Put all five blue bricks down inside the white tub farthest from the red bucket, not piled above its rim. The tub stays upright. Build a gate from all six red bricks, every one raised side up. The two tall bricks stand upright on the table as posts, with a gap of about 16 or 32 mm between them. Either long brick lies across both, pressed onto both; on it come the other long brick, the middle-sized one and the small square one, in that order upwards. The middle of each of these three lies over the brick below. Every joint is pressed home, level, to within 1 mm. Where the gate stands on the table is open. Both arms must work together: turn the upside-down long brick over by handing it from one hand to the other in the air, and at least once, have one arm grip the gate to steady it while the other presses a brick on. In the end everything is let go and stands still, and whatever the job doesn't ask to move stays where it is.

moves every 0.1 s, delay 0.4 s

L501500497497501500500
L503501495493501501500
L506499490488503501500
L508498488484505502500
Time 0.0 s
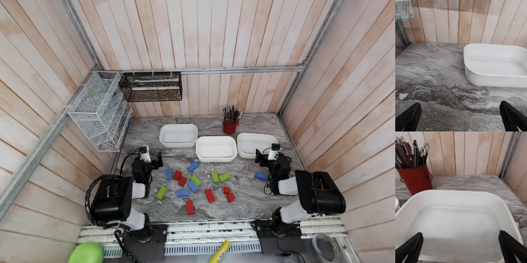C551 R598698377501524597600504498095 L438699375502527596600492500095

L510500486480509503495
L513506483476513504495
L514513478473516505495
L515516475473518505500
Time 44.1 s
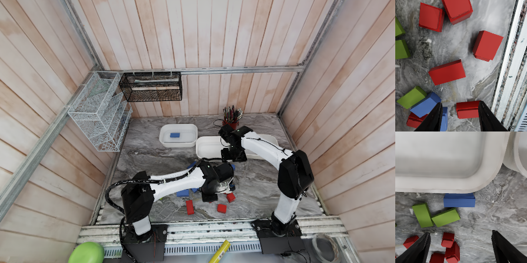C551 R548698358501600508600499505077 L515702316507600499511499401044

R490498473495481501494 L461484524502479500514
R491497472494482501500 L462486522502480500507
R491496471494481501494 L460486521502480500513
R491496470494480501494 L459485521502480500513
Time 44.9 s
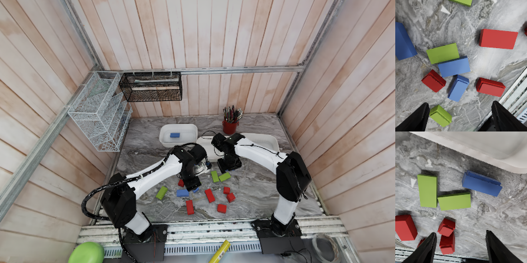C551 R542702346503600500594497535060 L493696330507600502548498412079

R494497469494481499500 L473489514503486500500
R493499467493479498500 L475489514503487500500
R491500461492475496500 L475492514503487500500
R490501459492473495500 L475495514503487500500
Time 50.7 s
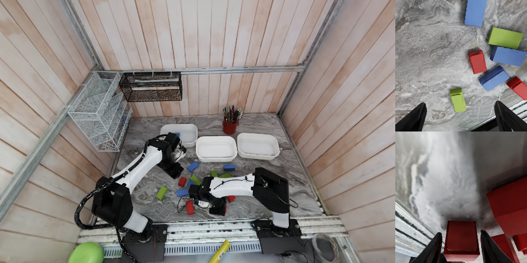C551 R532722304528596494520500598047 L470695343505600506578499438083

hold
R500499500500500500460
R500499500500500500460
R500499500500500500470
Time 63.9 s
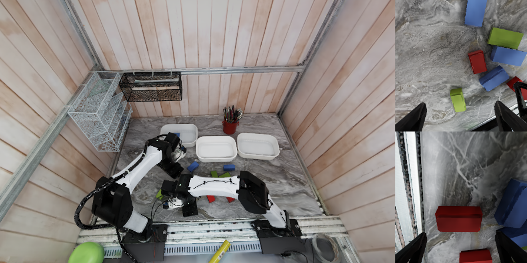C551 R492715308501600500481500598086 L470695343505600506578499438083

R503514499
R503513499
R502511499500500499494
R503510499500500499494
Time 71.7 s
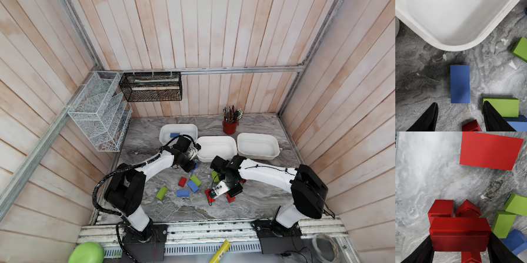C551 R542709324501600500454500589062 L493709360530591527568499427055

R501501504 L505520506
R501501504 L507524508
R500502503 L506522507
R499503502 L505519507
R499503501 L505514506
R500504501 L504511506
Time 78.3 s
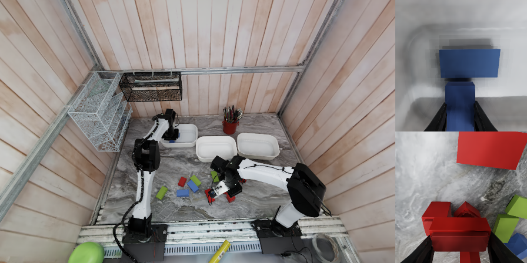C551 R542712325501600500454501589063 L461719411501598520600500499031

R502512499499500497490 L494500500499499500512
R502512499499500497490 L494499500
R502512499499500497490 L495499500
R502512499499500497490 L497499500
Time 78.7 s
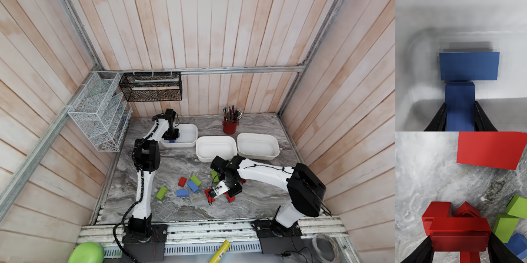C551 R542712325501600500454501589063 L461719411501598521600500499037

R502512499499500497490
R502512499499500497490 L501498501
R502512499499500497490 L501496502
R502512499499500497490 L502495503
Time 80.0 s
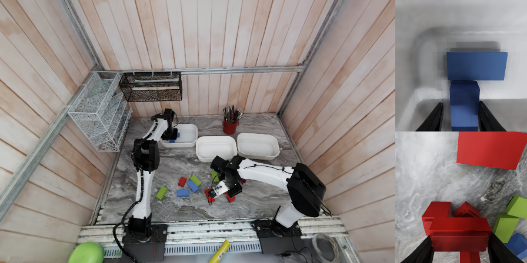C551 R542712325501600500454501589063 L459719411500598520600500500042

R501472500500510499490 L503455476502520500500
R502466503501515500490 L504460462502523500500
R505465503502519501490 L506457458504524498500
R508470502501519500490 L507461467507521497500
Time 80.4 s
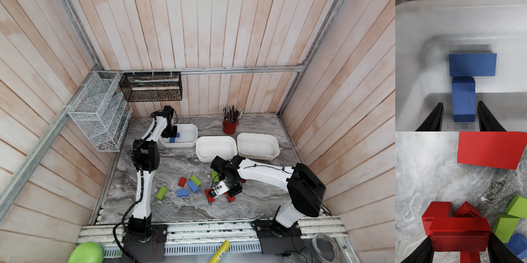C551 R542712325501600500454501589063 L459713412500598521600500498042

R513474503500521499490 L509470470509522497500
R515477506500522499490 L510481467508523497500
R515480506500520500490 L510487468507521497500
R517483507501521501490 L512485468508522496500
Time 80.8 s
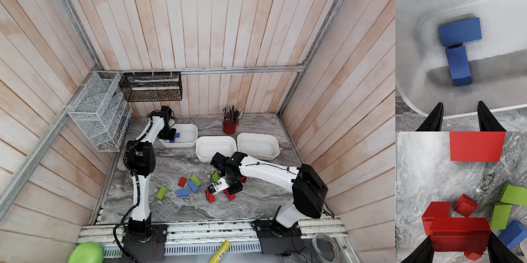C551 R542705326502600499465501594063 L459704400504598518597500478042

R517485508501521501490 L513484468509523496500
R516488508501520501490 L512486469508521496500
R517492507501520500490 L513487466508522496500
R517495507501520500490 L515488464508523495500
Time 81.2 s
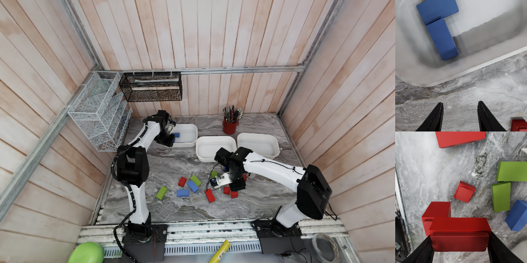C551 R547701327503600498483503598063 L460701388509598518592499460042

R517497506501519501490 L514491465507522496500
R516502505500519500490 L515490464507523495500
R514507505501520501490 L515491463507523495500
R510507505501518501490 L514493464506522495500
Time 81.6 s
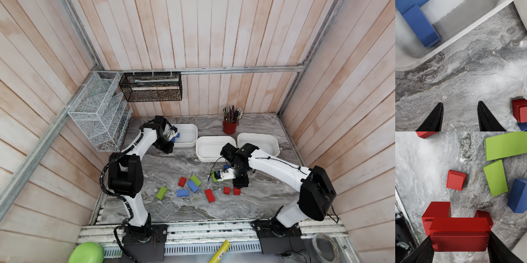C551 R551700330503600498500502600063 L461700379514597519584499446042

R507509505502516501490 L514493461506522495500
R503508506503515502490 L514493459506523494500
R501508505503513502490 L513495461505522494500
R500507505502510501490 L514495459505523494500
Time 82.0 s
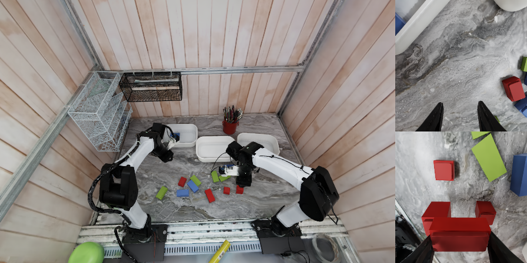C551 R558702332503600496520504598063 L463699365520596518571498429042

R500506505502508501490 L514497456504523494500
R500506505502506501490 L514500457502522495500
R501507503501505501490 L514502455502522495500
R500507503501504501490 L514505454502523494500
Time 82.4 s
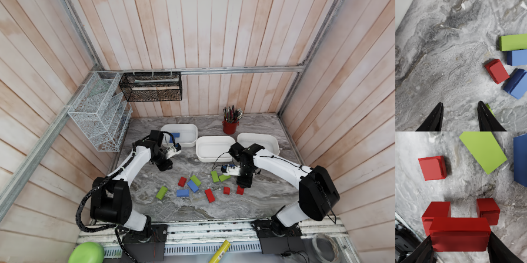C551 R560706333503600495532504595063 L465698353526595517556499417042

R500506503501503501490 L512506458501520495500
R500505503 L512508462501519494500
R500504503 L512510468501518494500
R499503503 L512512470500516495500
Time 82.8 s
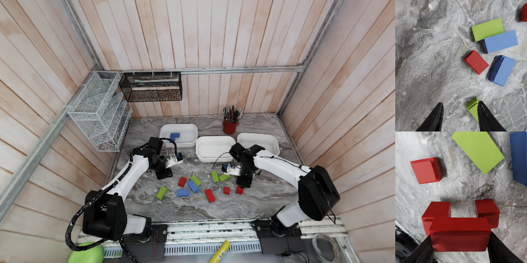C551 R560707334502600496535503593063 L467699342532594513539500408042

R499502502 L512511477501514495500
R500502501 L511509483502512495500
L510509486502511495500
L509506490502508495500
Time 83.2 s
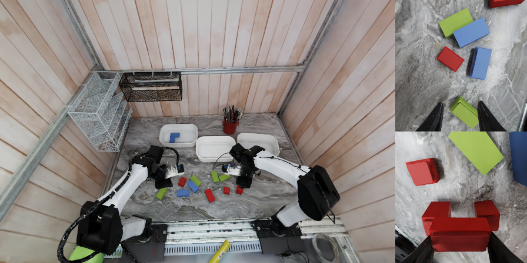C551 R561709334501600497536503593063 L469702331535593507523498403042

L509505492502508495500
L508506493502507495500
L508508492501507495500
L508508492501507495500
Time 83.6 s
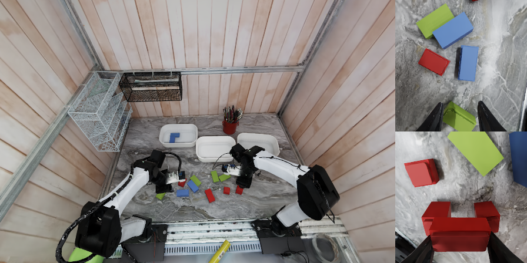C551 R560709334501600497536502593063 L470706327536593502514497401042

L508507492500507495500
L508508492500507495500
L508506492500505496500
L507504492499504496500
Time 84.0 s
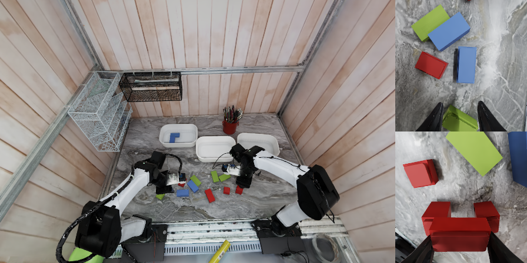C551 R560709334501600497537502593063 L471708326537593502509499400042

L506502493500503496500
L506502493499503496500
L506502493499503497500
L505502493499502497500
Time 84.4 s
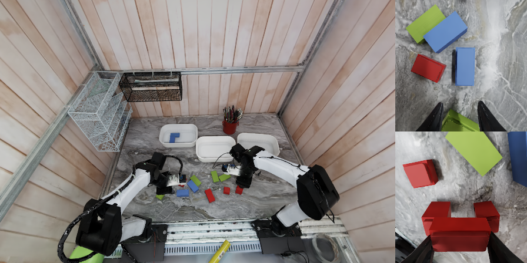C551 R560709334501600497538502593063 L472709326538592502506499400042

L504501493499502497500
L503500496
L502498498
L501498500
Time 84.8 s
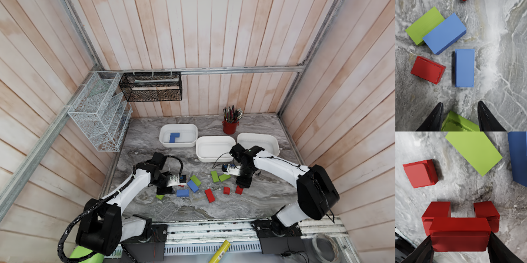C551 R560709334501600497538502593063 L472710326539592501505499400042

hold
hold
hold
hold
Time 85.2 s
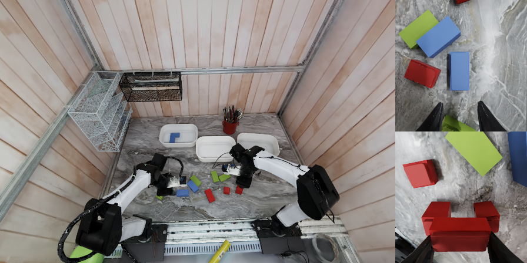C551 R560709334501600497538502593063 L473710324541591499503498400042

hold
R501498500500496499490 L502506501
R502497500500492499490 L505513501
R505497501500489499490 L508520502
R507496502500486499490 L509525503
R508498502500489499490 L508524505
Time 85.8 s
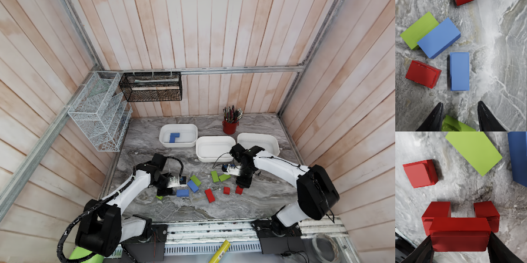C551 R560709334501600497538502593063 L473710324542591500503499400042

R507499502500492499490 L507520507501497501500
R504499501501494499490 L506515508501497501500
R503499500501496499490 L505514508501497501500
R502499499501497499490 L503512506501497501500
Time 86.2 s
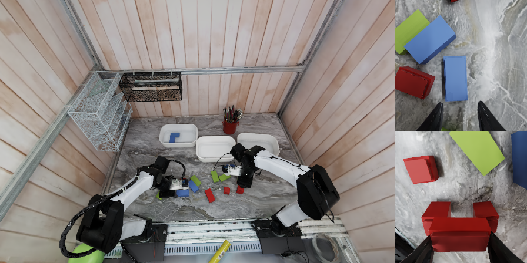C551 R561709335501600497531503595063 L476716323542591498500498400042

R502498500 L501511504500497502500
R502498500 L500507504500497502500
R501498500 L499506504500497502500
R501498500 L498505503499497502500
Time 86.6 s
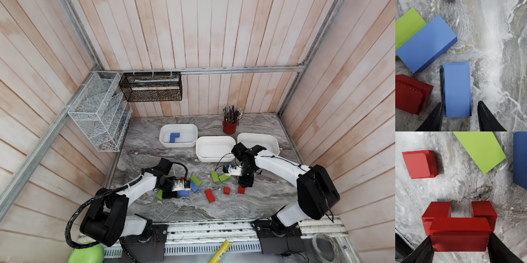C551 R562710335501600497527503596063 L478720324543590499500499400042

R501498500 L497505502499497503500
R500498500 L497505501499497503500
L497505501499497503500
L497504501499498502500
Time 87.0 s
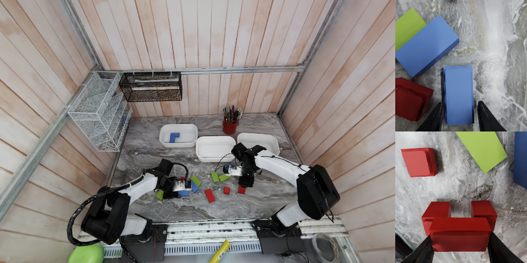C551 R563710335502600497526503596063 L479721325543590500501500400042

L498503501
L498502501
hold
L499500501500500500460
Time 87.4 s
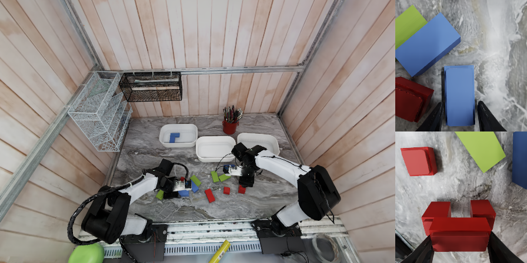C551 R563709335502600498525502597063 L479722325542591500502500400042

L500500500500500500460
L500500500500500500470
L500500500500500500470
L500499500500500500470
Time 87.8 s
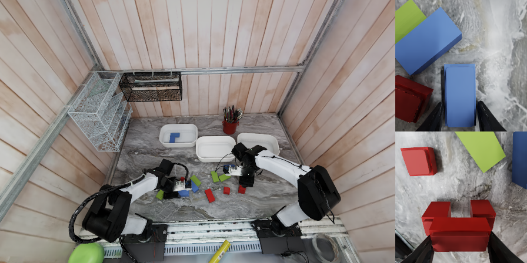C551 R563709335502600498525502597063 L478722325541591500503499400037

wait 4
L500494500
L500489500
L500475501500497500490
L501461503501493500490
L502451511502489499490
L501449515501485499490
L500458512498485500490
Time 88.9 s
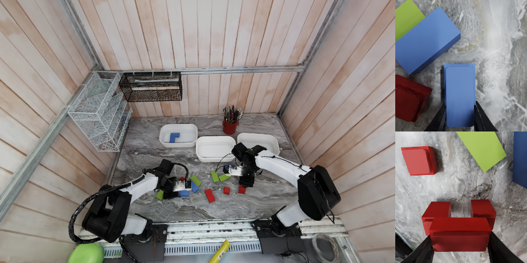C551 R563709335502600497525502597063 L478722324541591499503498400031

L498466519497483501490
L498471527498481501490
L498473534499481500490
L498479541499480500490
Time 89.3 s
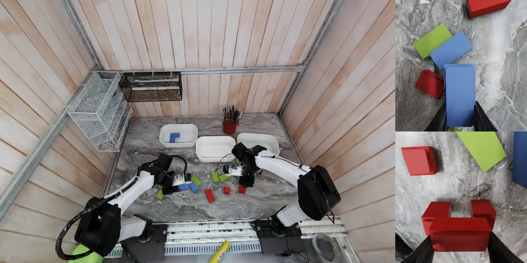C551 R563709335502600497525502597063 L479708328542591506513501401031

L497484544499479500490
L498487546500480500490
L498490548501479500490
L499490551502479500490
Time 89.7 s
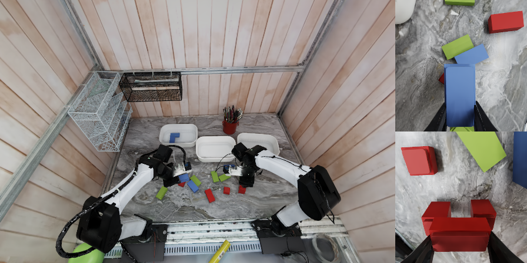C551 R563709335502600497525502597063 L479700336540591512529499404031

L499491553503479499490
L499491555504479499490
L498491556505479499490
L499491555505479499490
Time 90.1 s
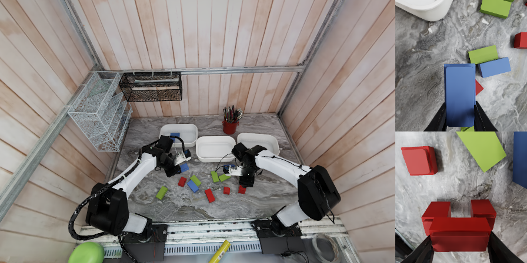C551 R563709335502600497525502597063 L478698348535592515547497412031

L499490556505479499490
L498491557505479499490
L497491556504479499490
L496492556504478500490
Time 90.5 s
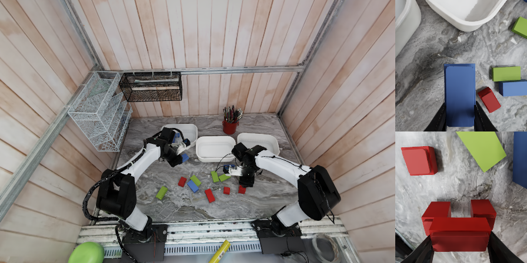C551 R563709335502600497525502597063 L478698360532593520561497421031

L496492555504478500490
L496492552503479500490
L494496550502479500490
L493499550502478500490
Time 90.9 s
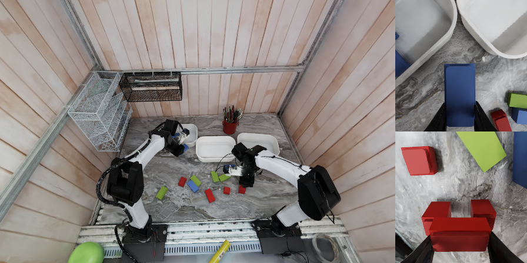C551 R563709335502600497525502597063 L479698377526592528576498436031

L493502548501478501490
L493508546501478501490
L493513545501478501490
L492515540501479501490
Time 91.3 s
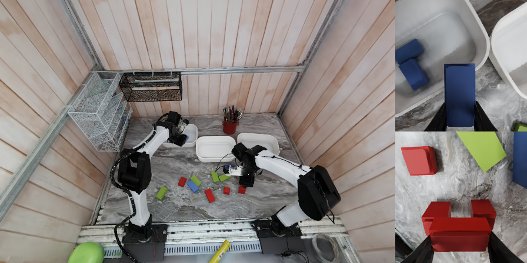C551 R563709335502600497525502597063 L479697393521592534587498451031

L491523535501478501490
L491527529502479501490
L492524523502482501490
L494521520503484501490
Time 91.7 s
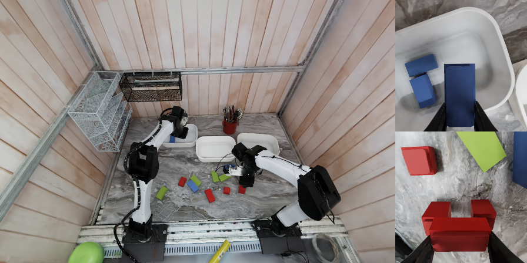C551 R563709335502600497525502597063 L479701407514592537595499469031

L496515519505486501490
L498511517506488500490
L498509515506491500490
L498511513505494501490
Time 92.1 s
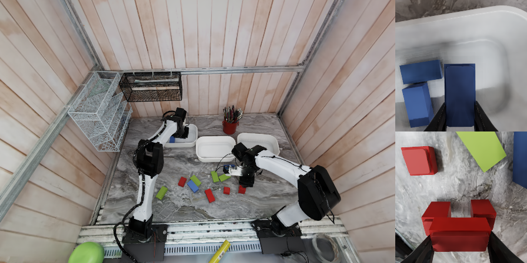C551 R563709335502600497525502597063 L478711412506593535599499486031

L498514509504495501490
L498514507503497502490
L499514505502498502490
L499513507503498502490
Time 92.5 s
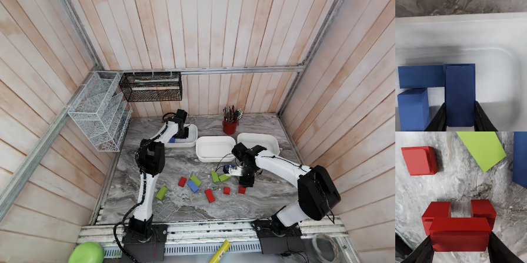C551 R563709335502600497525502597063 L477715415502593538600499496031

L500512506502499501490
L500513505
L500513505
L500511505
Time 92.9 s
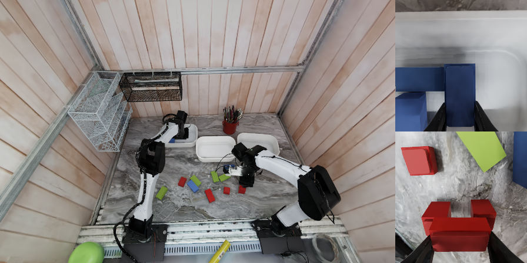C551 R563709335502600497525502597063 L476717415501592538600499499031

L500509504
L500507504502499501514
L500507504502499501512
L500506504502499501511
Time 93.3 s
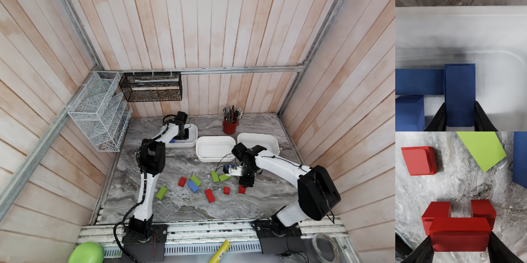C551 R563709335502600497525502597063 L476719416501592539600499499031

L500504505
L499504504
L499504502
L500504500
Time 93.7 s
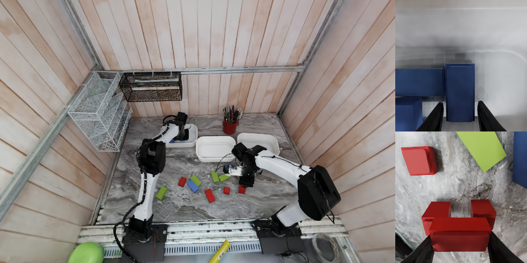C551 R563709335502600497525502597063 L476720416501592539600499499042

L500502500
hold
hold
hold
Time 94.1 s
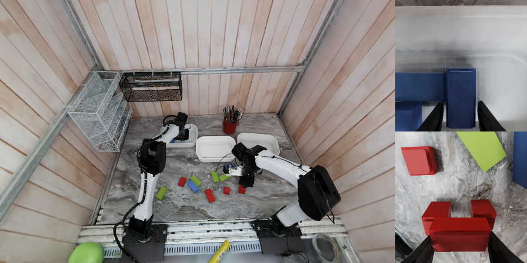C551 R563709335502600497525502597063 L476721417501591540600499500042

hold
hold
R502500500500498500490 L500493500
R503500501500495500490 L500488500
